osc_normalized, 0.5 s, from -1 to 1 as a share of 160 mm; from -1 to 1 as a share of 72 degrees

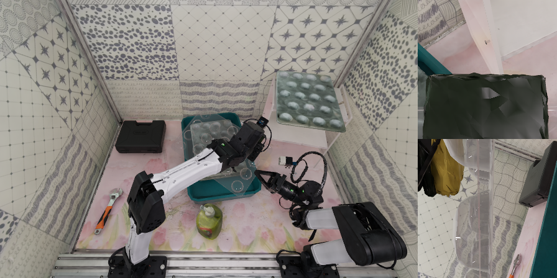R 279 -134 199, 54 84 9, 32 -10 -94, 4. L 376 -110 270, 72 -42 -56, -60 -78 -17, 51. Camera -119 55 884, 64 0 -77, 0 -100 0

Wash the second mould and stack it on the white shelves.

[-0.007, 0.005, 0.000, 0.001, -0.003, 0.004, 1.00, 0.224, 0.306, 0.054, -0.003, 0.003, -0.005, 0.00]
